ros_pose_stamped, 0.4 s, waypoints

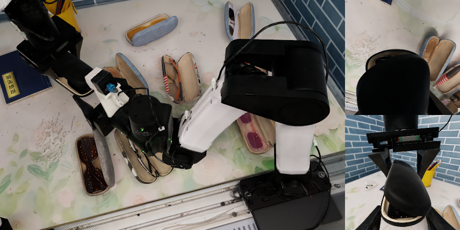R 259 70 178, 82 58 2, 58 -82 5, 59. L 331 114 191, 6 -9 -99, 58 -81 11, 57. Camera -143 -11 694, 50 -12 -86, -25 -97 -1
right_pose: {position: {x: 0.2592, y: 0.0697, z: 0.1781}, orientation: {x: -0.662, y: -0.228, z: -0.685, w: 0.200}}
right_gripper: {position: 0.0588}
left_pose: {position: {x: 0.3314, y: 0.1144, z: 0.1909}, orientation: {x: 0.950, y: 0.306, z: 0.016, w: 0.055}}
left_gripper: {position: 0.0575}

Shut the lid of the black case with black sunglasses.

right_pose: {position: {x: 0.2580, y: 0.0699, z: 0.1676}, orientation: {x: -0.671, y: -0.238, z: -0.676, w: 0.190}}
right_gripper: {position: 0.0453}
left_pose: {position: {x: 0.3320, y: 0.1126, z: 0.2019}, orientation: {x: 0.950, y: 0.305, z: 0.023, w: 0.064}}
left_gripper: {position: 0.0560}
